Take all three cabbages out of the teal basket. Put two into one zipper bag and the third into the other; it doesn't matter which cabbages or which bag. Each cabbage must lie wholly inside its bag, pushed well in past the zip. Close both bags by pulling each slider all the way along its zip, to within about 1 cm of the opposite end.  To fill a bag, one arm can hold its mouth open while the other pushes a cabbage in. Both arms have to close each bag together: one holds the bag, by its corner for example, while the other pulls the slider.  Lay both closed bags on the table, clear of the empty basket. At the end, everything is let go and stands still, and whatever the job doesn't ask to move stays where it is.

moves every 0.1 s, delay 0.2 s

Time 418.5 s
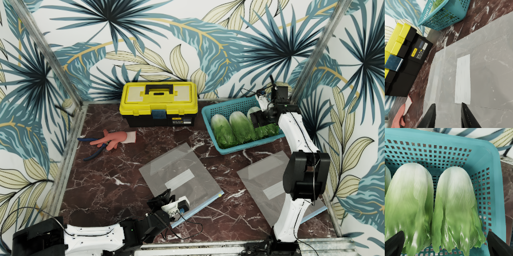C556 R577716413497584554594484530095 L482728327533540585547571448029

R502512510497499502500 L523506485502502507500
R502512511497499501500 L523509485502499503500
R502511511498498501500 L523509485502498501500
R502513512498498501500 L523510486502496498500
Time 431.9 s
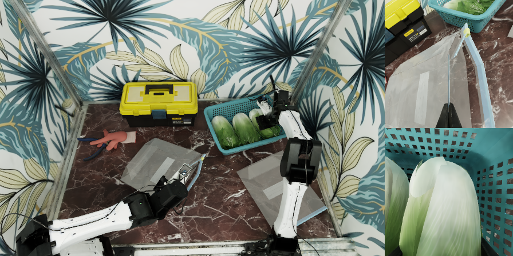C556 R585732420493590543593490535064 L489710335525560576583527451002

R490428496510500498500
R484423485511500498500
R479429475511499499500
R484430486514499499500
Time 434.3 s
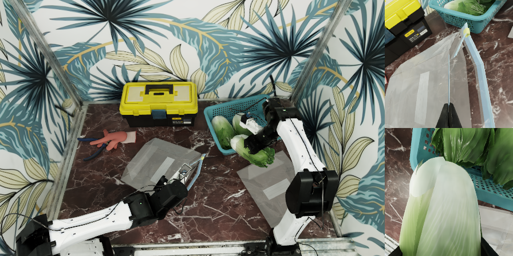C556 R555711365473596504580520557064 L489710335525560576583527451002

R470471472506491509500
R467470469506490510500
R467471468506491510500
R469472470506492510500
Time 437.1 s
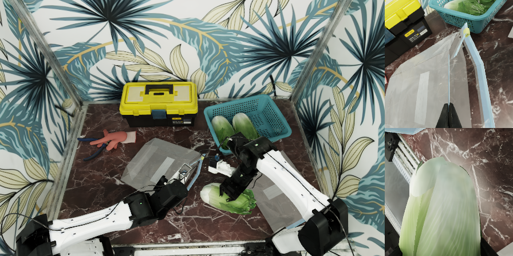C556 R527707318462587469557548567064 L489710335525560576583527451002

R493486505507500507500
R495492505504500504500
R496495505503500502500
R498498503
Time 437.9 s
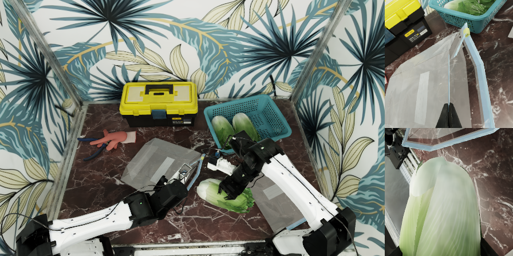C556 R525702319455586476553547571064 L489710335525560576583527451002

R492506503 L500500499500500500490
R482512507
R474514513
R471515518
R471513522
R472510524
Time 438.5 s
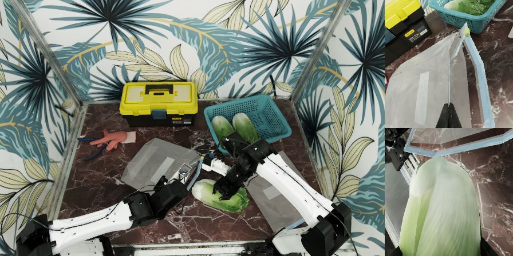C556 R518705320455586474551548571064 L489710335525560576583527451001

R479514520501503500500
R486520515502503501500
R491524511502504501500
R493529508501503501500
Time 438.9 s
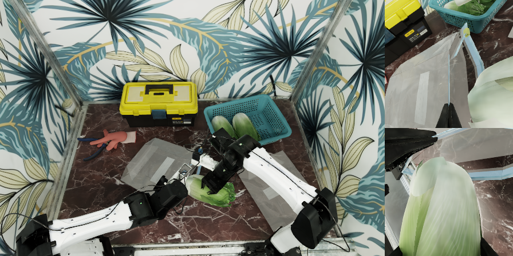C556 R510707326454585476552548571064 L489710335525560576583527451001

R493530507502503502500
R493530508504503503500
R493529507504503504500
R492527508506502505500
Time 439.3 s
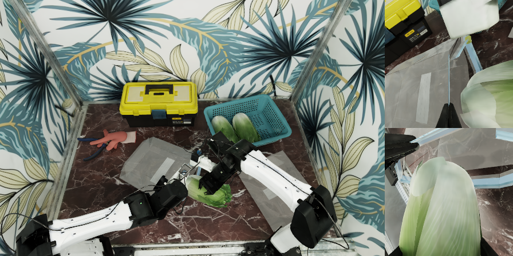C556 R509716327452585478553548570064 L489710335525560576583527451001

R488526511507503506500
R485528513508504506500
R483529515509506506500
R482532517509507506500 L500501500
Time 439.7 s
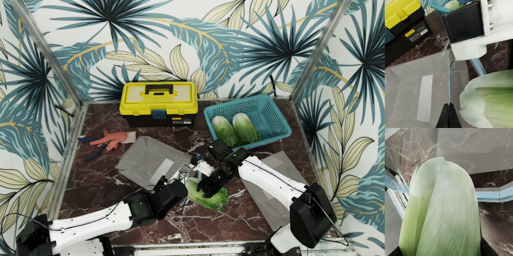C556 R507723328449584481553548570064 L489710335525560576583528451001

R482534519508508504500 L501510501499500498499
R484538519507509502500 L503519501499500496499
R486543519506510499500 L505527501499501494499
R487543520506511499500 L509529500498501492499
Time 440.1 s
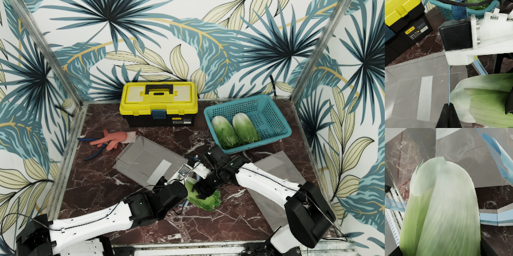C556 R500731331441580490552547571063 L486713335522562576583529452001

R487541523507512499500 L512527500498502490499
R486539525509513499500 L515525499498503488499
R491528523508511499532 L516519497499504488499
R498522518507508497533 L519515494498505488499
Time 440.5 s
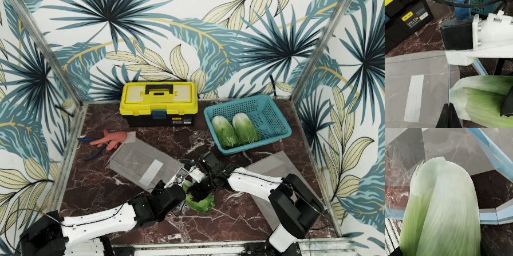C556 R495741333440580495556547568062 L483724336518562576584530455001

R506519512505507496519 L519513492497505488499
R509518508503505495500 L515512492498504490499
R510518505502504494500 L515508492498504490499
R510519504501504494500 L515504493498504491499
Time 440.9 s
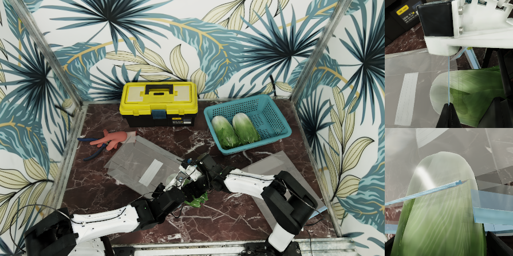C556 R492742336437578501558546568093 L484729336520562576584529455001

R517505505501504494500 L515502493498504491499
R523490506500503494500 L515501493497504491499
R523488505500503494500 L515501493497504492499
R527476505500502495500 L513502493497504492499
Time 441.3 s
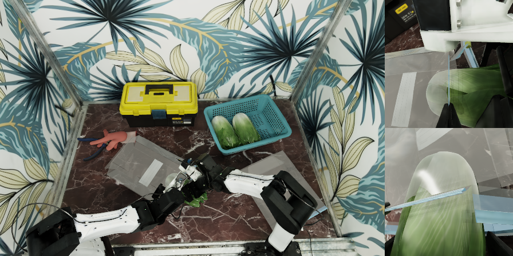C556 R492743336437578502558545568093 L484730336521561576585528455001

R525466505501501496500 L508504494497503495499
R520468504 L504505495497502498499
R522466499 L502505496497502499500
R527468491 L502504496497501499500
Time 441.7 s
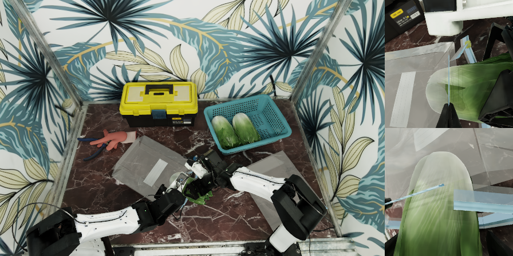C556 R500736338441581503563543565093 L487729335526559576585523453001

R524474491 L502504496
R523478484505498503500 L502504497
R522484475509497505500 L501504497
R524487469511496507500 L501503497
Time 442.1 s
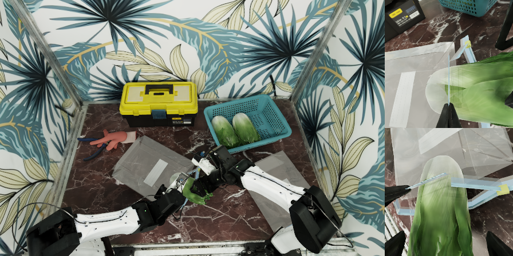C556 R506729337442581505563541566093 L487729335527560576585523452001

R522483473515496510500 L501501498
R517483479517497511500 L501499499
R516485479516497511500 L501496500
R512494483515499512500 L501492501
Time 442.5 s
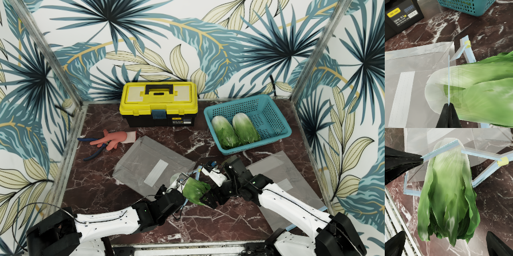C556 R515726327437577512560538571093 L487730335527560575585522451001

R508501487514501513500 L501489502
R504503493510501511500 L501488503
R499502499508502511460 L501485504
R496498504508502511460 L501483505
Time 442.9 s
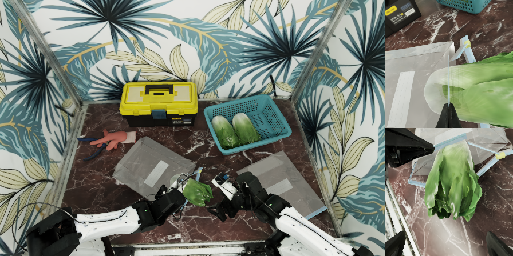C556 R521729319430568522556534575093 L488730334528562573584522450001

R496500503508503511460 L501481506502498498499
R496496503507502509469 L500482506502498499499
R495494505507502509478 L499484506503499499499
R495494507508502508493 L499485507503499499499
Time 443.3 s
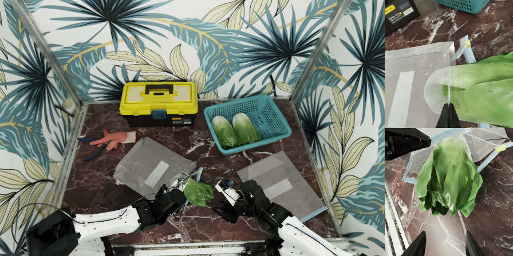C556 R521732319427563526556535575038 L488729334528563572584520450001

R496498505507502508500 L498486506503499500499
R496498505507502508500 L499486506503499500499
R495495506507502508500 L499486506503499500499
R495491506507501506500 L499487506504499500499
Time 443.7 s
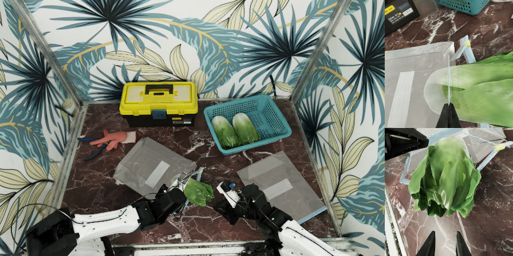C556 R521734319424558529556535575025 L489729333529563572584519449001

R495489506506501505500 L498490506504498501499
R496489505505500504500 L497492506504498501499
R497492504504500503500 L497493506504498501499
R498493503504500503500 L497495505503498501499
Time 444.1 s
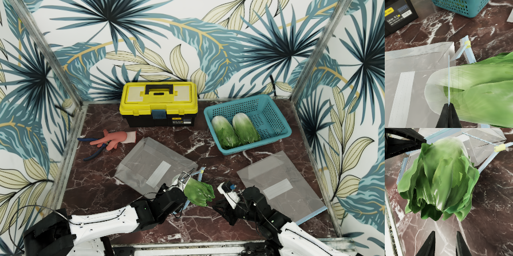C556 R521734319423555532556535575025 L489727333530563571584518448001

R498493503503500503500 L497496505503498501499
R498495502502500502500 L497496504503499502499
R499496501 L497498504503499502499
R499498501 L498498503
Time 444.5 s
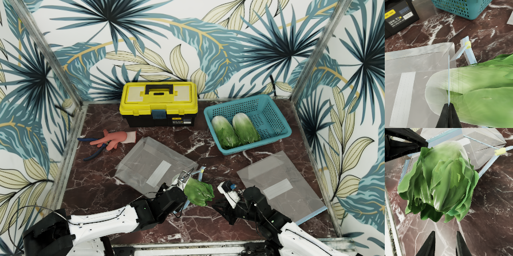C556 R520733320422553533555534576025 L489726334530562572584518449001

L499499502
hold
hold
hold
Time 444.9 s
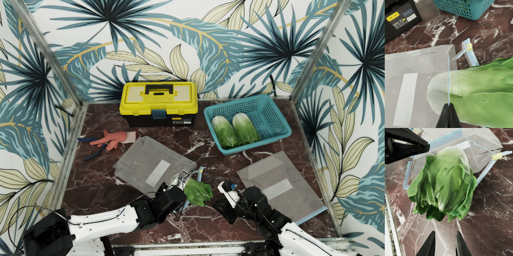C556 R520732320421552534555534576024 L489726334529562573584521450001

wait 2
R491499506505501501500
R482499512510503503500
R475499518512504504500
R474496525513506506500
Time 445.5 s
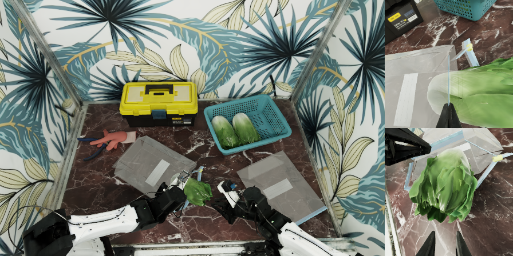C556 R517732320421550534554532578024 L489725335528561574584522450001

R473486533515507509500
R471480536516506511500
R468476536516505512500
R466473537516504512500
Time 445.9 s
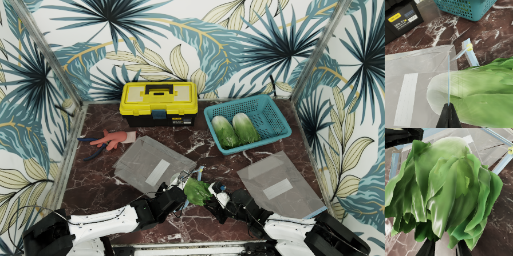C556 R511740324423552537556529577024 L488725335528561574584522451001

R465473537516504513500 L501501498
R467476535515504512500 L501502498
R468481533514503512500 L501502498
R467480533515503512500 L500503498
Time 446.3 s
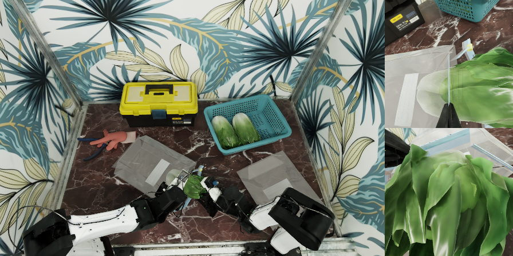C556 R503740331421544542556526578024 L488725335528560575585522451001

R467479534516503513500 L500503498
R466478533516502513500 L501503497
R468477531515502513500 L505503494497503499500
R469475530514503513500 L508503493497504498500
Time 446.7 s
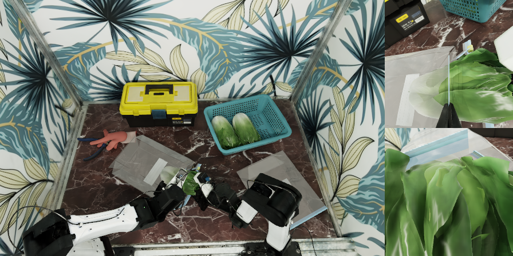C556 R495743339419537546556524579024 L486725337523560577586524455001

R471475528513503512500 L510502492497505497500
R473475527512504512500 L514502490496507496500
R475475526511504511500 L517502488495508495500
R480475521510504510500 L520503487495510494500
